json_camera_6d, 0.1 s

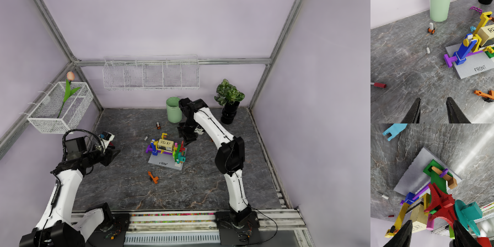R -10 89 841, -31 67 67, 44 73 -52, 56. L -350 133 789, 40 -13 91, 86 40 -32, 31. Camera 878, 0 -63 -77
{"right": {"position": [-0.010, 0.089, 0.841], "rotation": [0.843, -0.139, 0.520, 0.444, 0.726, -0.525], "gripper": 0.056}, "left": {"position": [-0.350, 0.133, 0.789], "rotation": [0.323, -0.905, -0.276, 0.857, 0.404, -0.321], "gripper": 0.031}}

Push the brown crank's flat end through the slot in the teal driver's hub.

{"right": {"position": [0.016, 0.084, 0.856], "rotation": [0.771, -0.392, 0.502, 0.599, 0.713, -0.363], "gripper": 0.056}, "left": {"position": [-0.350, 0.133, 0.789], "rotation": [0.324, -0.904, -0.278, 0.856, 0.405, -0.320], "gripper": 0.032}}
